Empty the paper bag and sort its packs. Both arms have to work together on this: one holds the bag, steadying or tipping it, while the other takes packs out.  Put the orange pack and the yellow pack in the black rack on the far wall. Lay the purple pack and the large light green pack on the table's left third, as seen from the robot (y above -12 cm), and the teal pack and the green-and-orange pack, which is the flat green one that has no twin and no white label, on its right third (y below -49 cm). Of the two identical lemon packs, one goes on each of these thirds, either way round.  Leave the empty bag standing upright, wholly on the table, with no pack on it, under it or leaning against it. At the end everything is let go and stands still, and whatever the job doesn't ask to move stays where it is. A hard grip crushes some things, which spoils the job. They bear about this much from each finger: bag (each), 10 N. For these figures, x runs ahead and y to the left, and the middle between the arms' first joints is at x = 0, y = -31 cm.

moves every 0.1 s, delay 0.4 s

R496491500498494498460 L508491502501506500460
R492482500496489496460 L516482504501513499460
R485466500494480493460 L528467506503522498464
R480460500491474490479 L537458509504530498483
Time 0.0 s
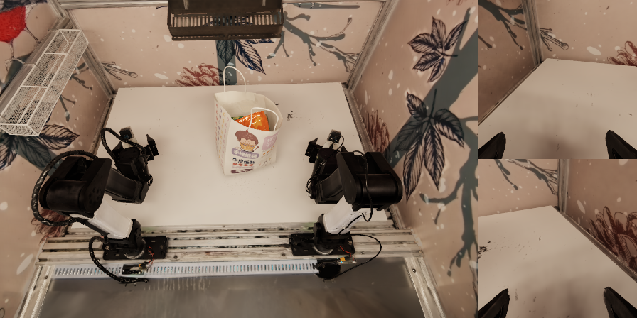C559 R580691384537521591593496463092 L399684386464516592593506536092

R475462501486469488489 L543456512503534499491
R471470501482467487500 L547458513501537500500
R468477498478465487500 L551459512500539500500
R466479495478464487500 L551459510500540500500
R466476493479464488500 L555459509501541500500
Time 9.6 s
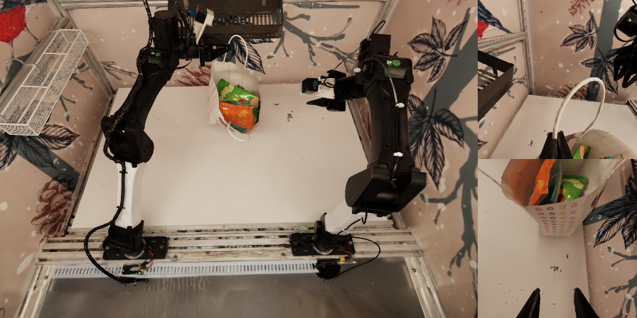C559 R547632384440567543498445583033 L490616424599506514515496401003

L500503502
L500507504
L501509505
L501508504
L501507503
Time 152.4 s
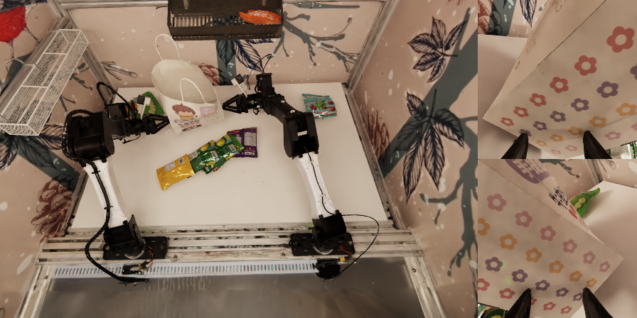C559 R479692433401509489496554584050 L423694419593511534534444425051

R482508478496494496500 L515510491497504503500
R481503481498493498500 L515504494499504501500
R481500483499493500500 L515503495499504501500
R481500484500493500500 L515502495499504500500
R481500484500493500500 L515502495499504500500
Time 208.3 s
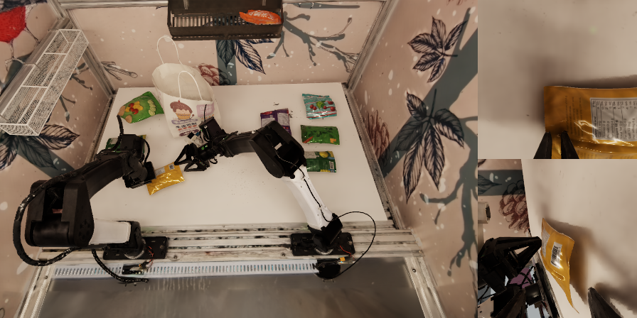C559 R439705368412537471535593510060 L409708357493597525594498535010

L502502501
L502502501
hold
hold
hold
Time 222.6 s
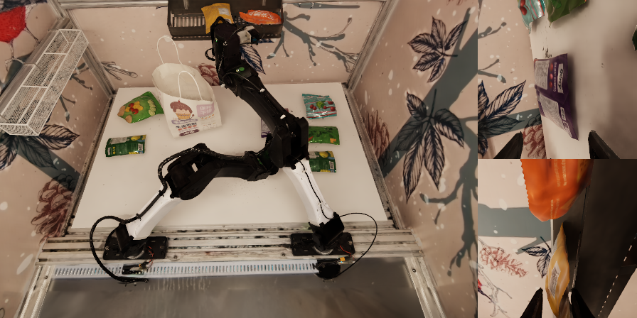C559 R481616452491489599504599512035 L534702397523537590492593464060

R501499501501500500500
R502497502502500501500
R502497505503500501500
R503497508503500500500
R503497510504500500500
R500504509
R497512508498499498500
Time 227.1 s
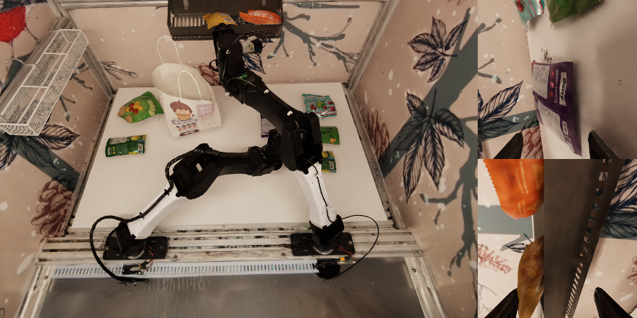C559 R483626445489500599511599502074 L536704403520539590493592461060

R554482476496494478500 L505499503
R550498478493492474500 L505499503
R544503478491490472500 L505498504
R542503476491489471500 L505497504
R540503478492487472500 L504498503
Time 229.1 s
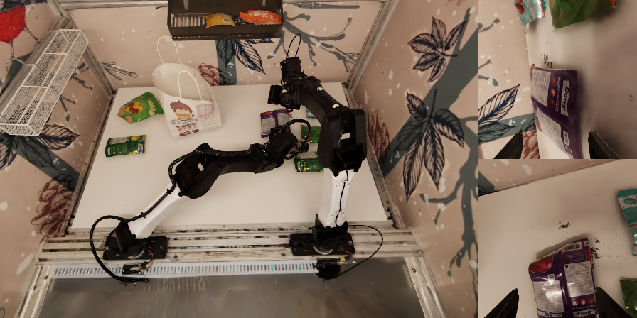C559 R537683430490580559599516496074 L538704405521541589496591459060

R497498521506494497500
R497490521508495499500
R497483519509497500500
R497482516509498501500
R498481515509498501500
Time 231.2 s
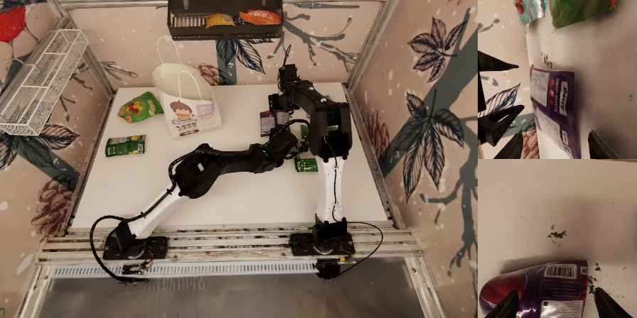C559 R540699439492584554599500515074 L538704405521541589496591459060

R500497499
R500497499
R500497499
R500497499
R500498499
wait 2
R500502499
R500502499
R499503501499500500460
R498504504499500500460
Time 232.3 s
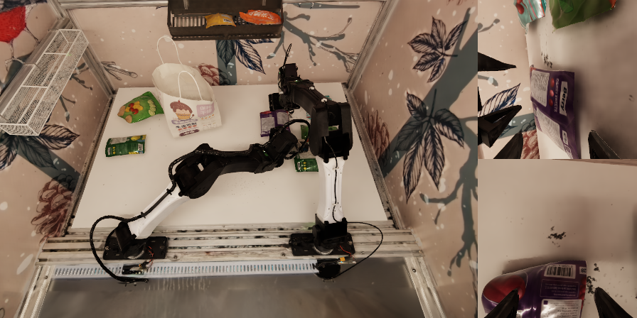C559 R540698439492583555599500515074 L538704405521541589496591459060

R498504505500500500460
R497507507500500500477
R497515506499500500487
R497517508
R497522507
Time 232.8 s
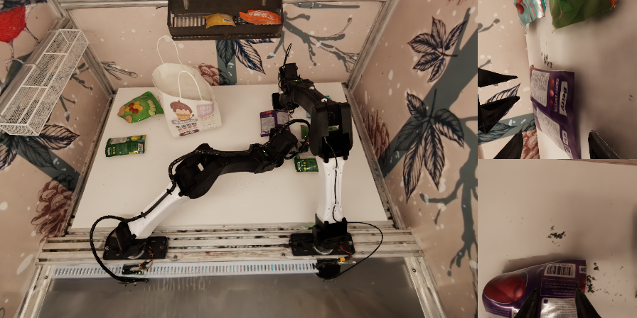C559 R540697440492583555599500515031 L538704405521541589496591459060

R497526506
R498531504497501499500
R498533504497501499500
R498533504
R497533503
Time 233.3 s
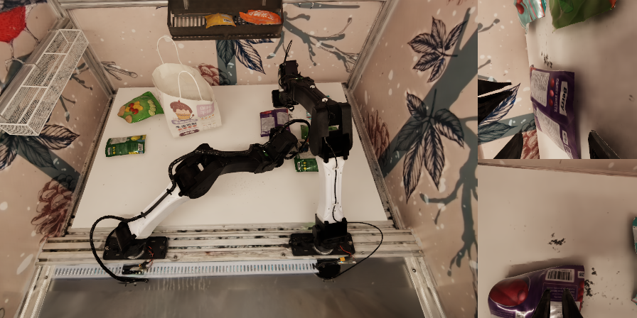C559 R539695441491582556599500515013 L538704405521541589496591459060

R497535503
R497537502497500500500
R497539500496500500500
R498540499496500500500
R498541499496500499500
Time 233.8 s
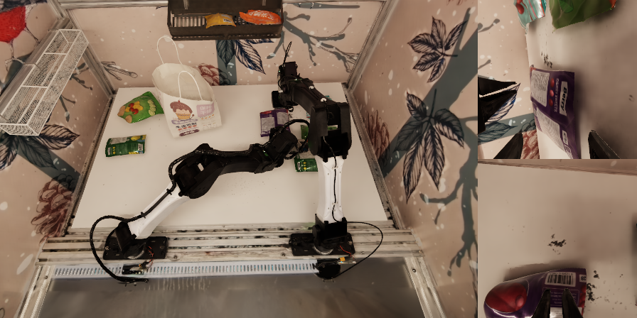C559 R539697442491582557599500515013 L538704405521541589496591459060

R498540499496501499500
R499537499496501499500
R498534499496500500500
R498532498496500500500
R498532498496500500500
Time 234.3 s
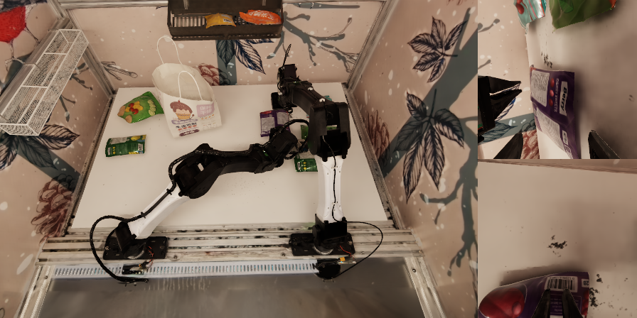C559 R539700443491581557599500515013 L538704405521541589496591459060

R499532497495501499500
R499532497495501499500
R499529497495501499500
R499519497497500500500
R499512495497500500500
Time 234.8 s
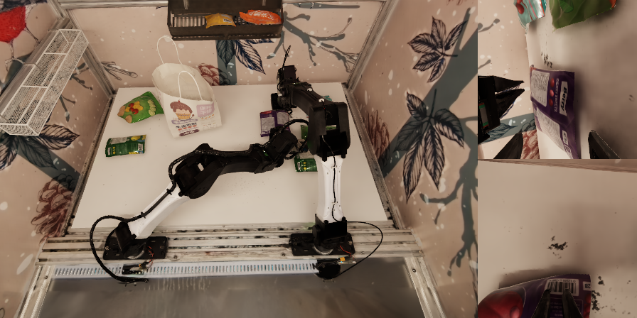C559 R539701443491581558599500515013 L538704405521541589496591459060

R500509494496500500500
R500509493496500499500
R500508493496500499500
R500508493496500499500
R500508494496500499500
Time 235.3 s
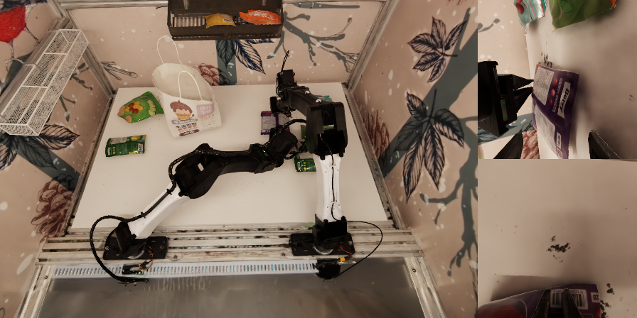C559 R539707444491581557599500515013 L538704405521541589496591459060

R500508494496500499500
R500507494497500499500
R500500500500500500500
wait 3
L499500503501500501500
L498500507501499502500
L498500512501498503500
L497501516501498503500
L496506516499498504500
L494510514498497505500
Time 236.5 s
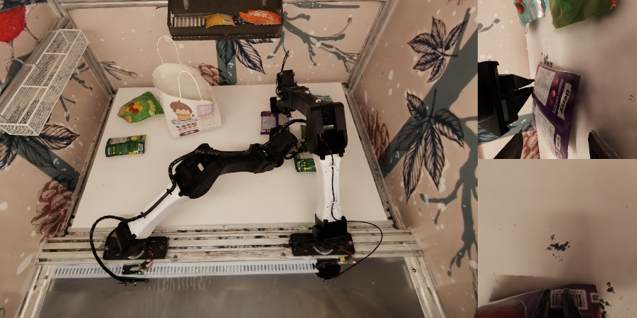C559 R539707444491582557599500515013 L538704405521540589495591460060

L494508514498498504500
L494505512499498503500
L495503508
L498502504
L499501502
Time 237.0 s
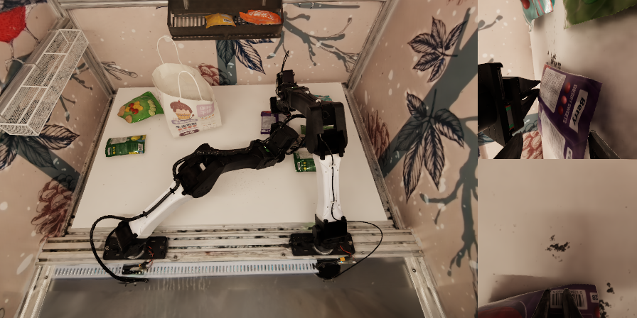C559 R539707444492582557599500515013 L538704411518539590496592461060

L499501501
L498501501
L498502501
L498501501
L498501501
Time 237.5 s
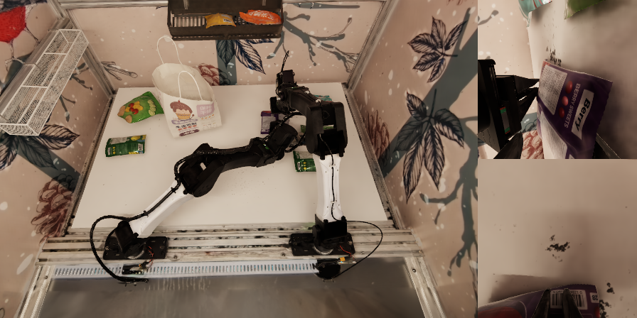C559 R539707444492582557599500515013 L537704413517540590494592461060

L499501501
hold
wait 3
L500501500500500500495
L500501500500500500495
L500500500500500500494
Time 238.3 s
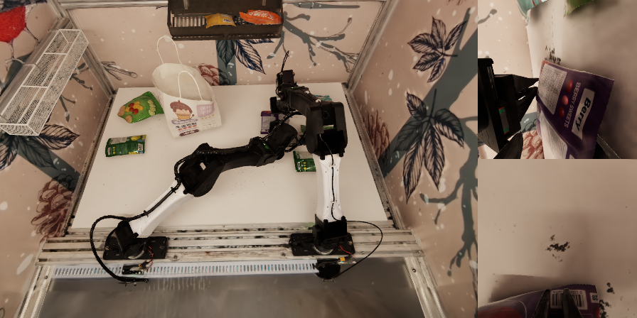C559 R539707444492582557599500515013 L537704413516540590494592460060

L500498500500500499494
L501498500500500499494
L501497500500500499494
L501496501500500499494
L501496501501500498494
L502495501501500498494
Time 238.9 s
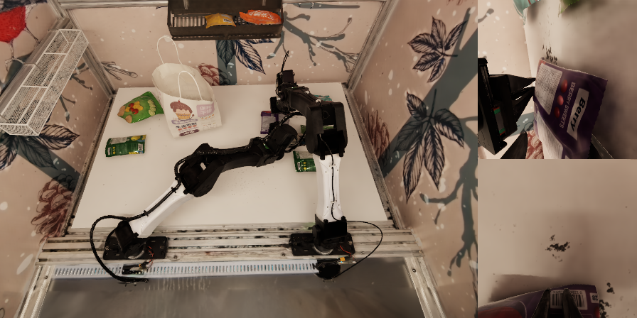C559 R539707444492582557599500515013 L537705413516541590493591460050

L502495501501500498494
L502495501501500498494
L502495501501500498494
L502495501501500498494
L502495501501500498494
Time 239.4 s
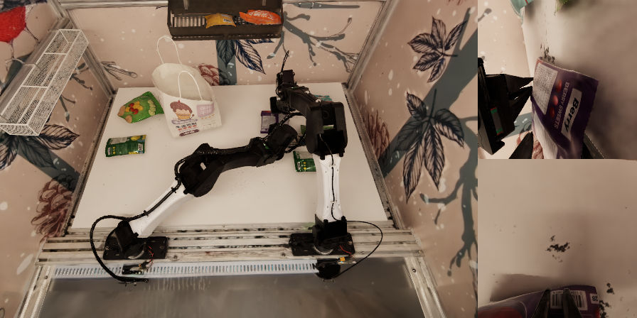C559 R539707444492582557599500515013 L536706413515542590492591459040

R500501498 L502495501501500498494
R500501498 L502495501501500498494
R500501498 L502496501501500498494
R501502497 L501496501501500498494
R500502497 L501498500500500499494
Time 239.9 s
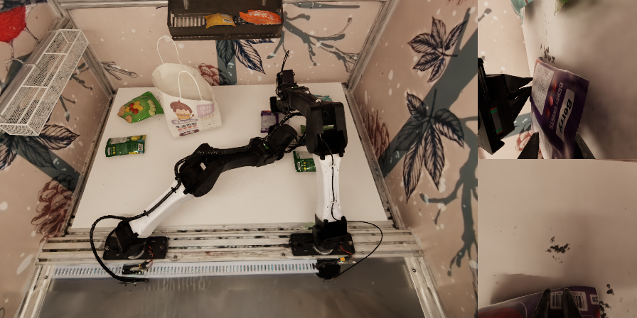C559 R539707444491581558599500515013 L537706413515542590492591459029

R501502497 L500499500500500499494
R501503496 L500500500500500500494
R501502496 L500500500500500500494
R501503496 L499500499500500500494
R501503496
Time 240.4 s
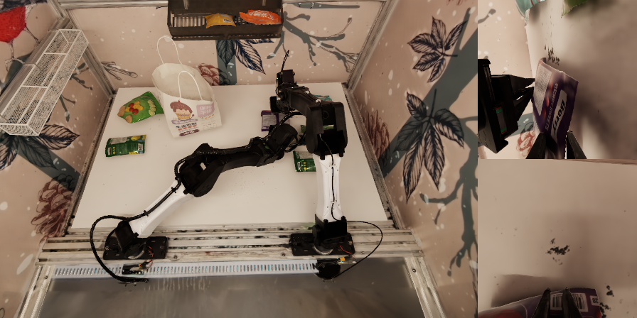C559 R539706445491581558599500515013 L537705413516540590494591460019

R501503496
R501503496
R501503496
R501503496
R501503496
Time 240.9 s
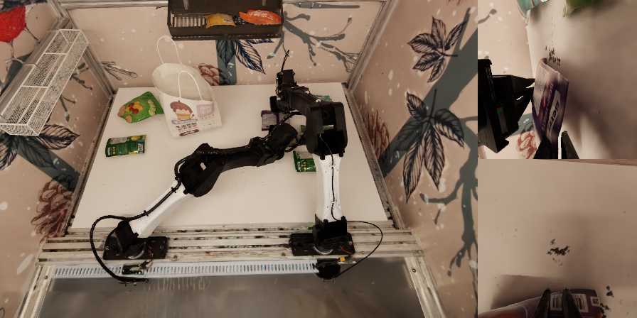C559 R539706445491581559599500515013 L537705413516540590494592460010

R501503496
R501503496
R501503496
R501502497
R501502497
R501502497
R501502498
R501502497
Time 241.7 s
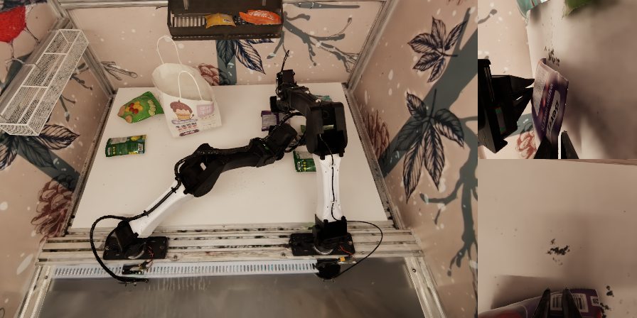C559 R539706445491581558599500515013 L537705413516540590494592460010

R501489497
R501476497
R502454496 L499489499501501501500
R502433497 L499478499503501500500
R508414494506502501500 L494464492505502499500
R513397494513504501500 L491453486506503499500
R517393495518505502500 L490452482506504498500
R518391499522506502500 L494453481506504497500
R516406505522506502500 L498465484505503497500
R516424507520505501500 L500480485503503499500
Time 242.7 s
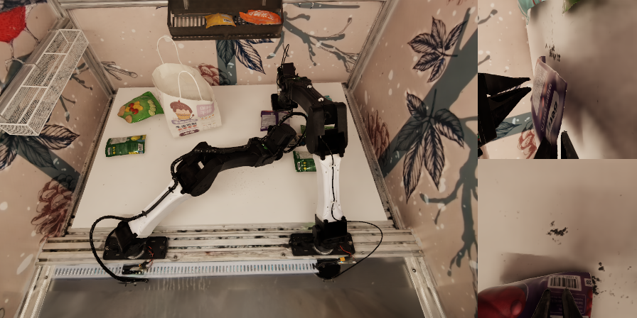C559 R540700438493588547599500515013 L535702411517541590492591460010

R511443511517504501500 L505493488502503501500
R508452514516504501500 L506500491501503502500
R506452516517503502500 L507501494501503502500
R505451518518503502500 L507501494501502502500
R505451519519503502500 L507500494501502502500
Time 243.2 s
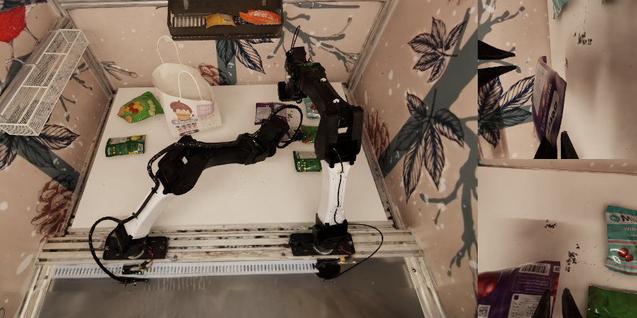C559 R543679432494586551599500512013 L529687407519536591496593464010

R505450519519503502500 L507500495
R504452519519502502500 L506500495
R502460518517502501500 L505500497
R500473517513501501500 L502500499
R499489514507500501500
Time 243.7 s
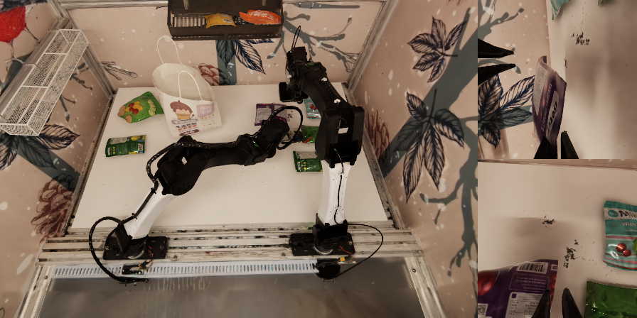C559 R544679431495586551599500511013 L529687406520537591494593464010

R498498510504500501500
R498501507
R498502505
R499504503 L500501502
R499506501 L500501501
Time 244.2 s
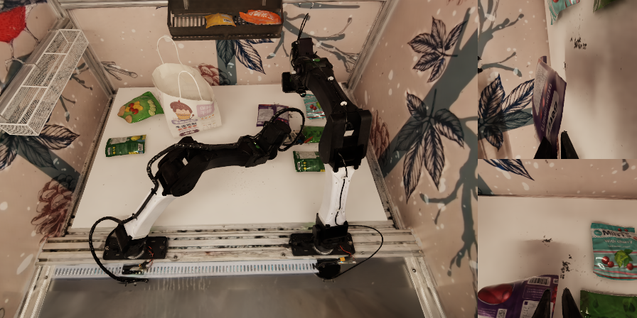C559 R545667434495578562600500509013 L531687404521536591492593465010

R499506500
R499506500
R499506500
R499506500
R499505500
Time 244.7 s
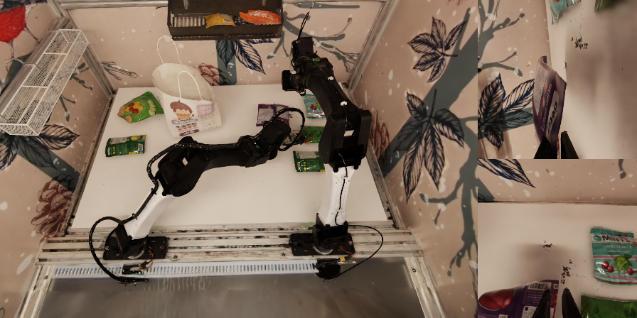C559 R545666436494576565600500509013 L531687404521536591493593465010

R499503500
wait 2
L500502501
L500503501
L500503500
L500504500
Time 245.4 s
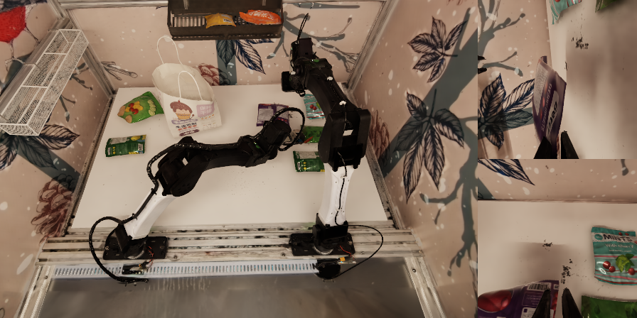C559 R545668436494577564600500509013 L531686404521536591493593465010

L500504500
L500504500
L490503490499501500500
L479502480499502500500
L462501465498503501500
L454486454499504499500
L455468450501506494500
L458461449502506491500
L457467450502506491500
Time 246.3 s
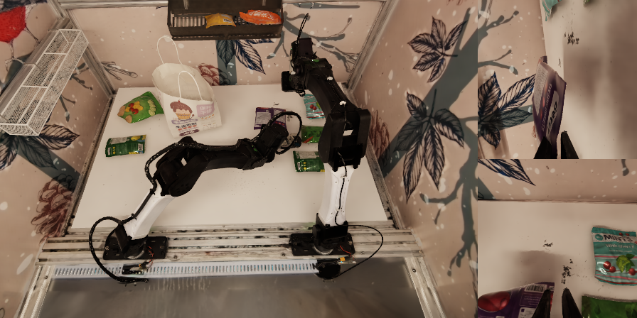C559 R545667436494577564600500509013 L526692401519539590489592463010

L454478450500505493500
L449487452499501495500
L446491455499497496500
L441492460499491496500
L433495465499485498500
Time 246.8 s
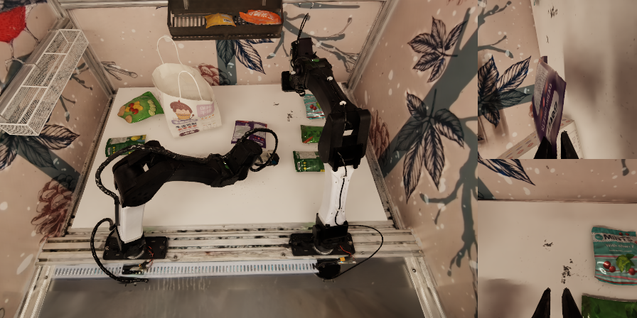C559 R545667436494577564600500509013 L505687382523540589487591462010

L426500469498479500500
L420505471498474502500
L416510474497471504500
L412514475497470505500
L410517477497468507500
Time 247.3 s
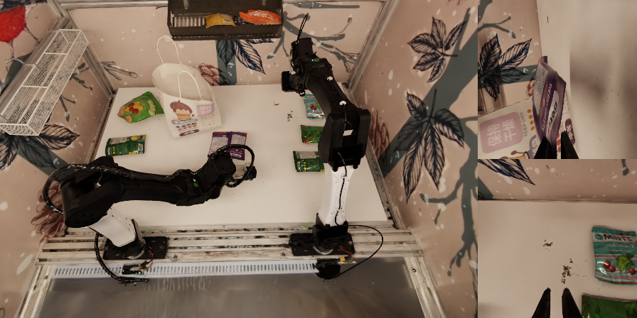C559 R545667436494577564600500509013 L485681366520539590495592461010

L409519478497467508500
L409520480498467509500
L408516481498466509500
L411515483500465509500
L416517483500465509500
